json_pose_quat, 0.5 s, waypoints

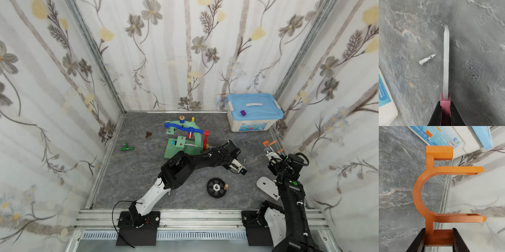R 258 -409 152, 79 -30 -53, 19 -70 69, 30. L 304 -214 33, 28 -58 -77, -56 55 -62, 10. Camera -126 60 897, 63 0 -78, 0 -100 0
{"right": {"position": [0.258, -0.409, 0.152], "rotation": [0.295, 0.838, 0.251, 0.386], "gripper": 0.030}, "left": {"position": [0.304, -0.214, 0.033], "rotation": [0.029, -0.330, 0.880, -0.342], "gripper": 0.010}}

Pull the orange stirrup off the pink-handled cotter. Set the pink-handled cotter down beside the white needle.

{"right": {"rotation": [0.293, 0.837, 0.255, 0.386], "gripper": 0.016}, "left": {"position": [0.304, -0.217, 0.029], "rotation": [0.028, -0.331, 0.876, -0.349], "gripper": 0.000}}
